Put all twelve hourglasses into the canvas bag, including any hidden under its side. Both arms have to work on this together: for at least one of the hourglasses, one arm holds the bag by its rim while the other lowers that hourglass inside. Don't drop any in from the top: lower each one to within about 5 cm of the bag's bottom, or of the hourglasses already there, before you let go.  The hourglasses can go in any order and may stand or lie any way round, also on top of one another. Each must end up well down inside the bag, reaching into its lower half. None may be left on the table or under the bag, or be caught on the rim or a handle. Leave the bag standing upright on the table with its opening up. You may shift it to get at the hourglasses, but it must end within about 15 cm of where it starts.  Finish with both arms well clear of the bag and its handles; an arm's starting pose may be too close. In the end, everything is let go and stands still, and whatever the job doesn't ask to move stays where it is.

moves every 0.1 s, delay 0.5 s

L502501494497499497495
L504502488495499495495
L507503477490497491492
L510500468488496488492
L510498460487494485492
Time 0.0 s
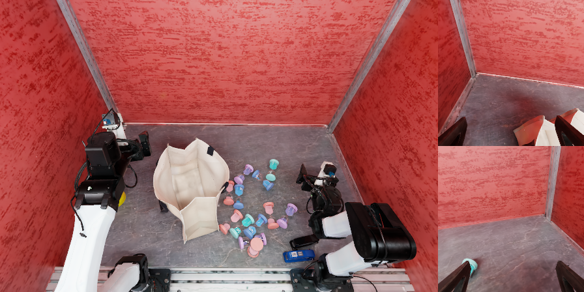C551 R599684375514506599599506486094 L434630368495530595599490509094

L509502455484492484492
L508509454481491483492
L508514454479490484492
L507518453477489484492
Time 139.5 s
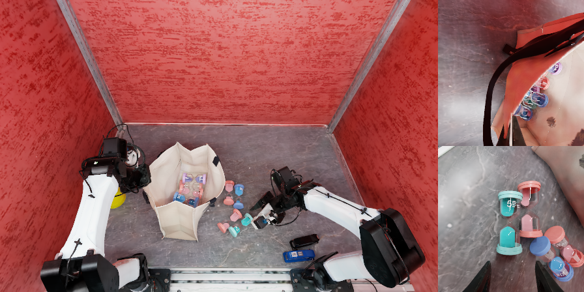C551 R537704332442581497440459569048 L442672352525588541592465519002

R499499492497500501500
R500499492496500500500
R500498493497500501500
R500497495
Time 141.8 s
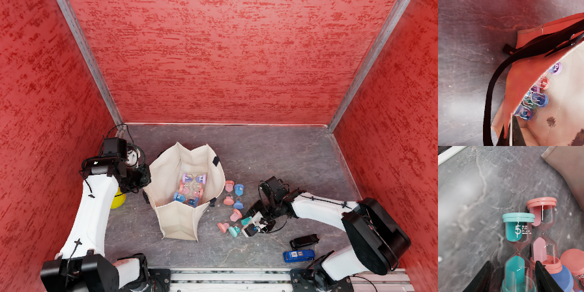C551 R529714327440580491440463571048 L442672352525588541592465519002

R498510507502502498492
R499509506502502498492
R507496506502502497492
R515483506502502497495
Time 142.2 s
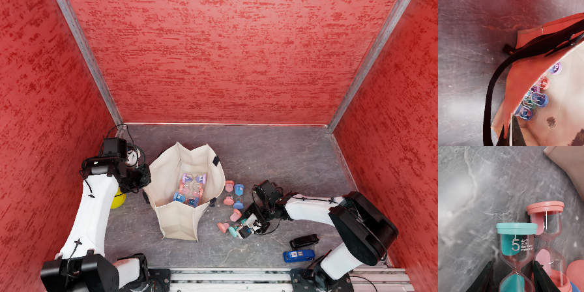C551 R525718327440580492441462571042 L442672352525588541592465519002

R519468507502502498495
R517456509503501499506
R510445510502501500500
R506440508500501500500
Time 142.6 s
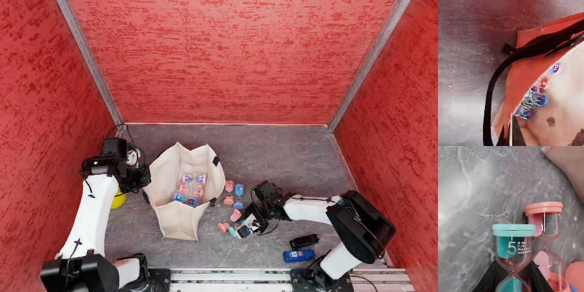C551 R524719328439579493441462571035 L442672352525588541592465519002

R503443505497502499500
R502449502496502499500
R502469499495501499500
R503485497496501499500
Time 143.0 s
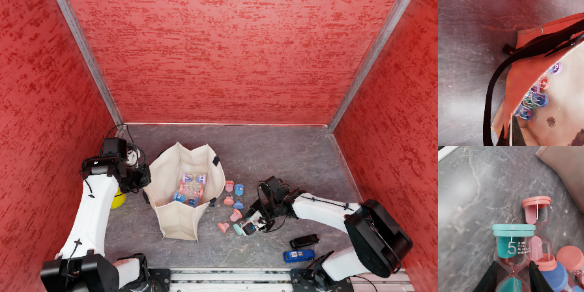C551 R529710328440580495443462573035 L442672352525588541592465519002

R503494499497501499500
R501495502
R499493505
R498493507502501502500
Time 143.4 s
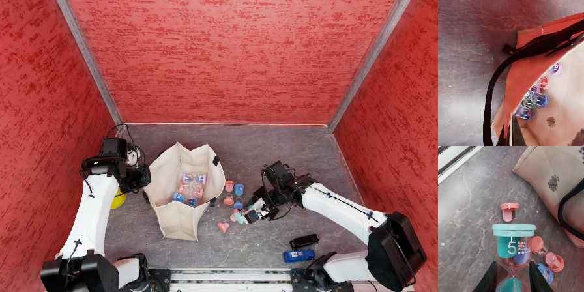C551 R529693331440580496444461573035 L442672352525588541592465519002

R497493507502501502500
R497494505
R498496504
R499498502
